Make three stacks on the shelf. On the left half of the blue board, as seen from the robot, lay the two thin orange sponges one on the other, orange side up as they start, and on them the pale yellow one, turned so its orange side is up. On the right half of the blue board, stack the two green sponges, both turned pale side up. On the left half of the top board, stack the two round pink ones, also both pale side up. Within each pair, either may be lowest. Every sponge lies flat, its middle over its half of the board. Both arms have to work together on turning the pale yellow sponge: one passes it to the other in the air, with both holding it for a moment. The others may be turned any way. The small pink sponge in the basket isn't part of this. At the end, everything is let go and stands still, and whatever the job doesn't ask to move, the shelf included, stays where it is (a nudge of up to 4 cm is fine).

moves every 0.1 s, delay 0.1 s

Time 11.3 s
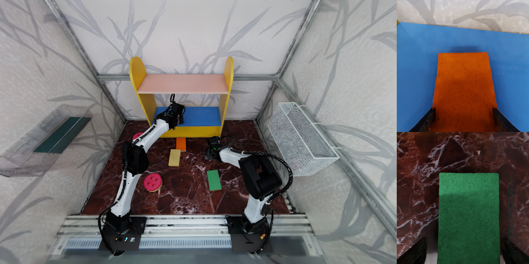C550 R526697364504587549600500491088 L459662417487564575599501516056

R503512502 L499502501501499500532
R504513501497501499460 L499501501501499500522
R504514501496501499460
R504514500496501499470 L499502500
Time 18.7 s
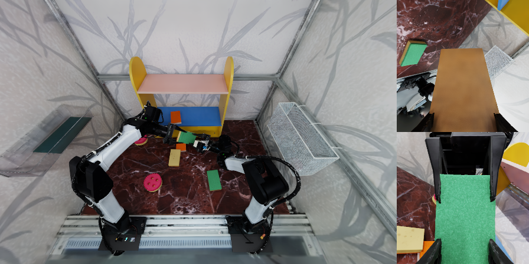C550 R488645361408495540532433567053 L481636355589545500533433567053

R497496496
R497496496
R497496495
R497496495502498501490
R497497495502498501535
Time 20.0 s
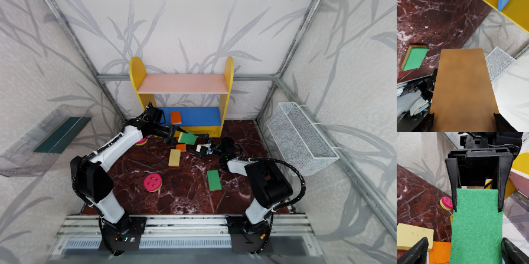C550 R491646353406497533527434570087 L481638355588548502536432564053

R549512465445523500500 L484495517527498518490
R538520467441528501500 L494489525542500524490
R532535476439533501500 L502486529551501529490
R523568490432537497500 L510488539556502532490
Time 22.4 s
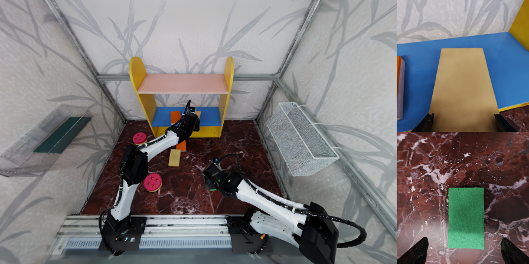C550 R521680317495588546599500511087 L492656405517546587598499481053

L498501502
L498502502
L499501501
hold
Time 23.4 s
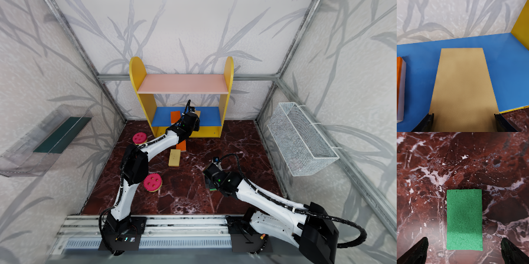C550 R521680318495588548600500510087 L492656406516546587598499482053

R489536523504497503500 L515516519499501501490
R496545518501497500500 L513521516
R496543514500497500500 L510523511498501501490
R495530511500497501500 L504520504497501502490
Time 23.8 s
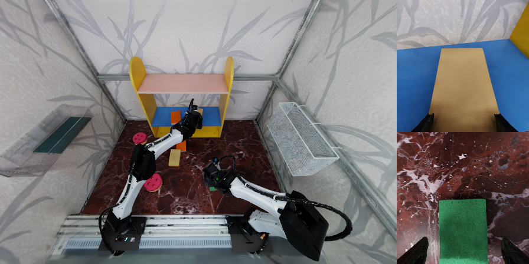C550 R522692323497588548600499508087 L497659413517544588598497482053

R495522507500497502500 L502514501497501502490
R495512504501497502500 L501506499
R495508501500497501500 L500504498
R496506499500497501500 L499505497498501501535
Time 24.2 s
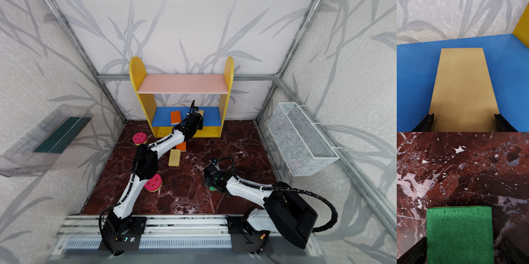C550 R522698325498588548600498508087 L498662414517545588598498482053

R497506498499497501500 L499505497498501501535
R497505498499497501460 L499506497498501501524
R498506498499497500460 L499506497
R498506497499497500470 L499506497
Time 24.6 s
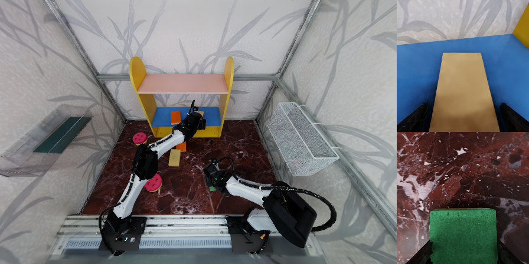C550 R522698326497588548600499508061 L498662414517544588598498482087

R499506498499498500484 L499506497
R499504498499498500484 L500503497
R499502498499499500484 L500504497
R500501499 L499503497
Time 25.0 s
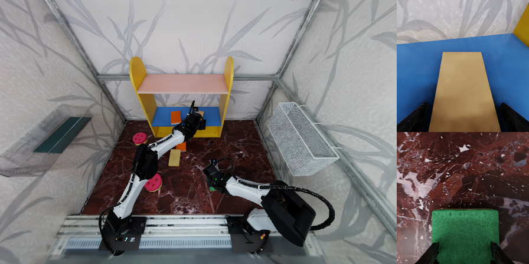C550 R521699326496588548599499510054 L498663414517544588598498482087

R500502498 L499503497
R500502498 L499503497
R500502499 L498503497
R501501499 L499503497
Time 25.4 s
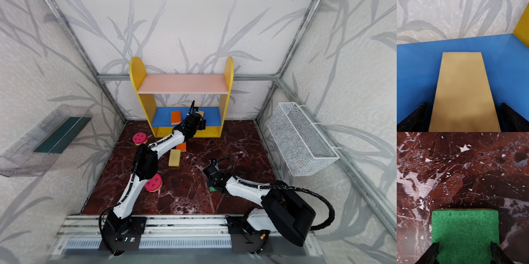C550 R521700326496588548599499510054 L498663414517544588598498482087

R501501499 L499503498
L499503499
L499503499
L499503499
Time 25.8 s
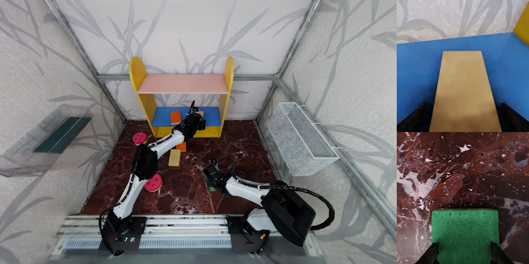C550 R521700326496588548599499510054 L497663413517545588598498482087

L500503499
L500503500
L500502500
L500503500
L500502500
L500502500
L500502500
L500502500
R506497493496500497490 L499498497500499500500
R511493486493500494490 L499495494501499499500
R500470495497504503490 L497488482501498498500
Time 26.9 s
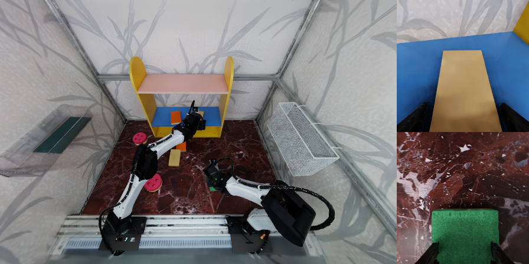C550 R521700325496588547599499510054 L497663413517546587598499482087

R488448504502508513490 L496481470502498497500
R471430517510515532490 L500470459503499486500
R459419528515520546490 L506459453505499475500
R459416528515522556490 L507447452505500457500
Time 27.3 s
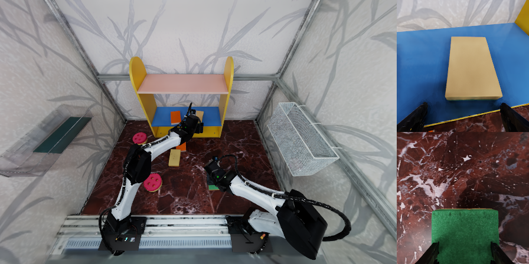C550 R519688325487587548599512504054 L493663403516550585599496484087

R458411528515521561490 L507435455507500443500
R455403534517517564490 L501419457508500432500
R453399537518513564490 L498408456508500425500
R448405547516508562490 L491407449506503423500
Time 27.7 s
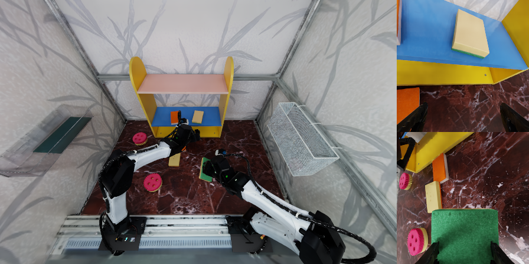C550 R509667332458565563578561490054 L489661383533549580589456490087

R443408554516504560490 L486412444504505423500
R442414560515500559490 L481423435501509427500
R442408561517498560490 L479431429500511431500
R453418556517497552490 L478443434501511443500
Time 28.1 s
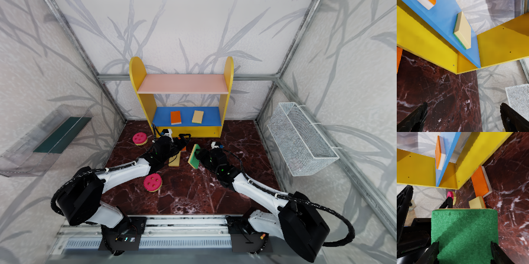C550 R494658348439538570541590486054 L480653362556530577546411501087

R464433547516497543490 L479452441503510453500
R479445529514498530490 L487455463507507467500
R488451516512499521490 L493458478510504477500
R493450507512499515490 L499455493513502484500
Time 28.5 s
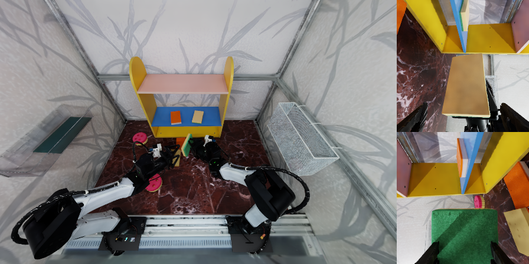C550 R484654361431516571512599489054 L472653344568517571512401512087

R495452506512500512490 L500457497514501487500
R496458505510500510490 L500459499514501489500
R497462505509500509490 L500460499514500491500
R497464505509500508490 L500462500514500492500
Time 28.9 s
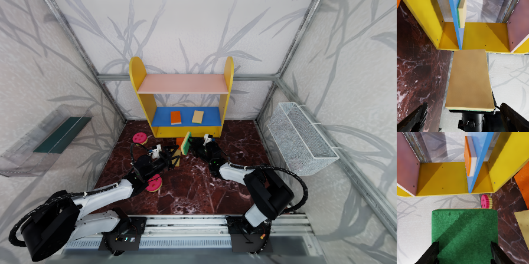C550 R483651362430511570507599491054 L472651343570514570507401512087

R497464505510500508490 L500462500514500492500
R498468504509501507490 L500464500514500492500
R499478502506500505490 L500469500512500493500
R500489501503500502490 L500476500510500495500
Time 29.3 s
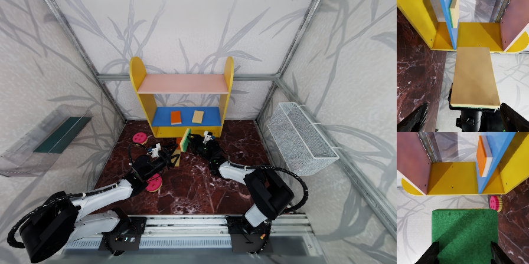C550 R483644363429503571501600498054 L472647343570508571503400508087

R500495500 L500482500507500497500
R500498500 L500488500505500498500
L500493500503500499500
L500497500
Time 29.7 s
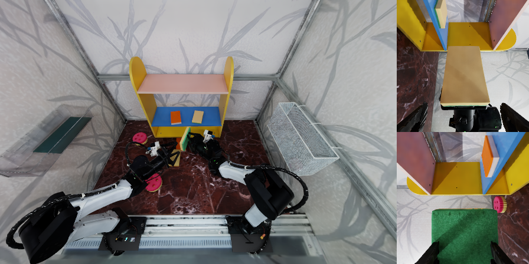C550 R482642363429500571500600499054 L472642343571501571500400501087

hold
hold
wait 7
L503501505500499500500
L506499510500498500500
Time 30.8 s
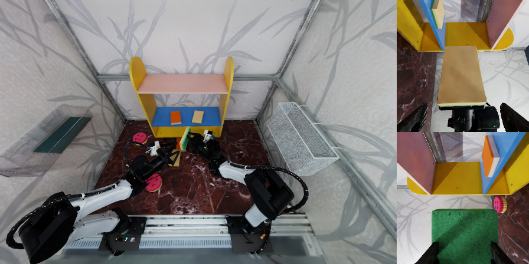C550 R482642363429500571500600499054 L472641343571499571499400499087

L516499519
L524497527
L525495527501498500500
L521495522
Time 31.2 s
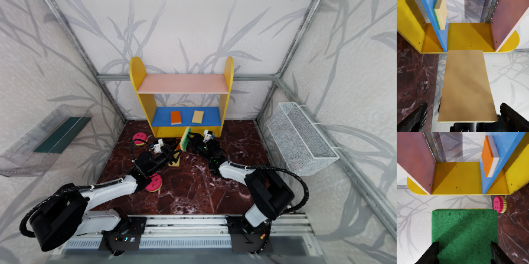C550 R482642363429501571500600499054 L476643349570502571501400502087

L513494513
L508495508
L504497504
L504496504
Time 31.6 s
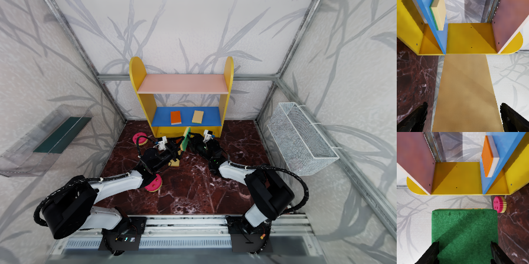C550 R482642363429501571500600499054 L480643352570502571501400501087

L504496504502500499460
L505496504502500499460
L504496503501500499470
L502499502500500500484
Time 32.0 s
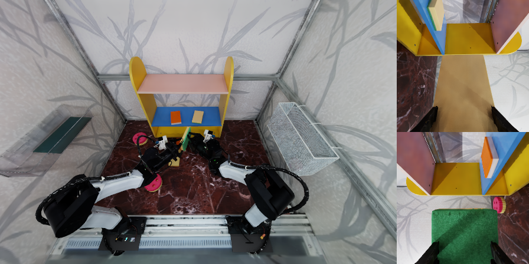C550 R483642363430501571501600499054 L481642353570501572501400500054

L502499501500500500484
L502499501500500500484
L502499501
hold
hold
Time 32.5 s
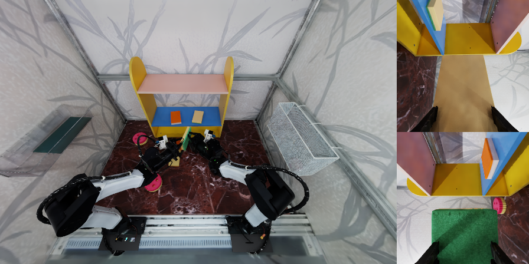C550 R483642364430501571501600499054 L481642353570501572501400500054

hold
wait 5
R499501498500500500534
R500501498500500500534
R500501498500500500523
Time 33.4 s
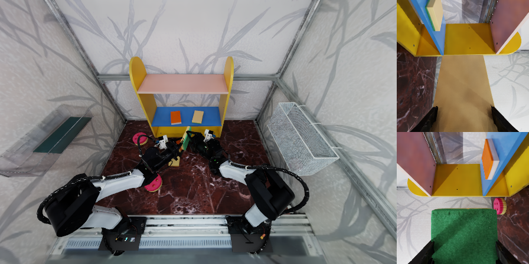C550 R483642364430501571500600500075 L481641353570500572501400500054

R502500500 L499503500
R509504492498499500500 L498504499
R515507483497497499500 L498504499
R521516462487487497500 L493509498500498504490
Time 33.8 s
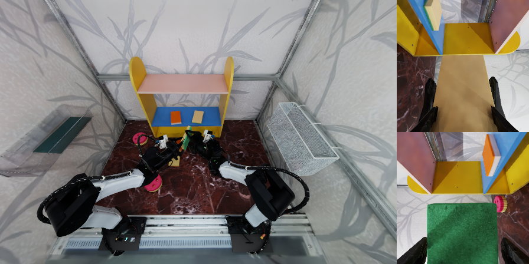C550 R483642362428500570500600500087 L482641353570500572500400500054

R522523447477477495500 L488514496500496508490
R528501446473472498500 L488520507503491523490
R530480447471469501500 L489522519506487536490
R527472460478476502500 L501512536512486548490
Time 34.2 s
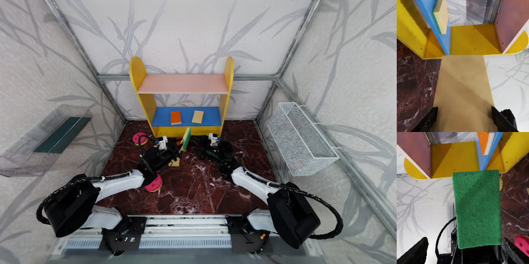C550 R491637348417507555501599488087 L480646354567507574512401499054

R521469472486483503500 L513503549515488555490
R510488482489489501500 L519507555514491561490
R504505490489494499500 L517518555511493565490
R502512497490497498500 L509526561507495568490
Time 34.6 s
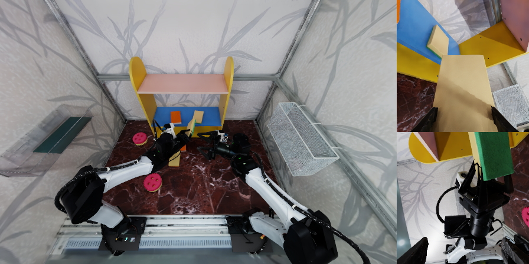C550 R497624340409507540499598481087 L488641370552521583555418486054

R503510501493499499500 L503529567505496570490
R503506503495501499500 L496531571503498566490
R503505504496501499500 L489532571501499563490
R503505504497501499500 L483528558500498548490
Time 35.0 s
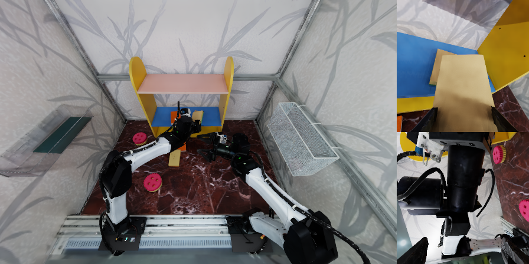C550 R497626339408509537500597476087 L496643393533536587591464480054

R503503504 L483521545500497535490
R502502503 L485516521498498522490
R500502502 L489509508498498513490
R500502502 L490507501498498508490
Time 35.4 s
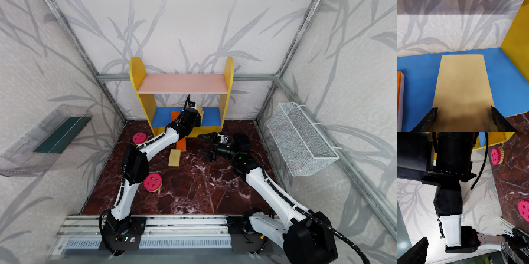C550 R498626339408510538500597475087 L494648407520542588598495480054

R500502501 L491505501499498505490
L493503502499498503490
L493502502499498502490
L494502502
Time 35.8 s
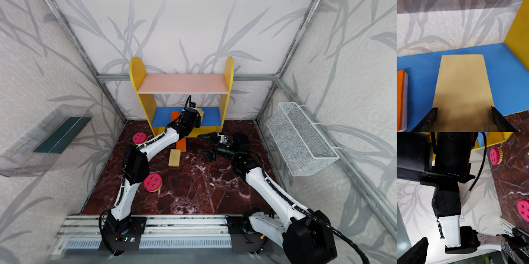C550 R498627340408511538501597474087 L493649407518544588598499480054

L495501502
L496500502
L498500502
hold
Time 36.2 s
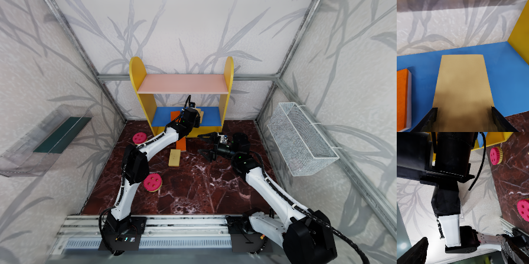C550 R498627340408511538501597474087 L492650408516545588598500482054

hold
L501502500
L501503500
L501502500
L501502500
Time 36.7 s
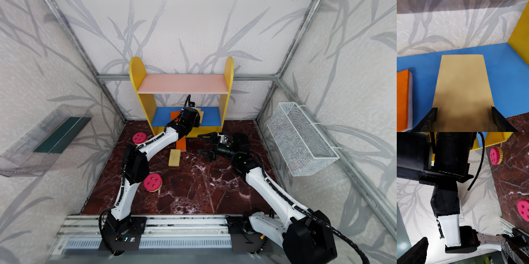C550 R498627340408511538501597474087 L492649408516545588598500482054

hold
hold
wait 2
L502506501498500501490
L504512503495500502490
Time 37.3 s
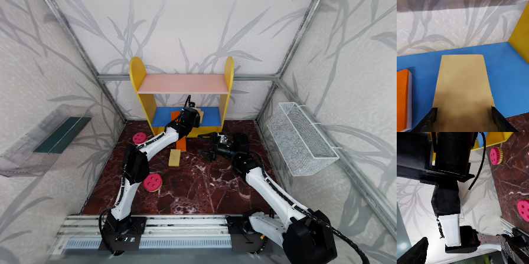C550 R498627340408511538501597474087 L492650408516545588598500482054

L511513513496500501490
L516514520497501500490
L515515518499501499490
L510517513499500499490
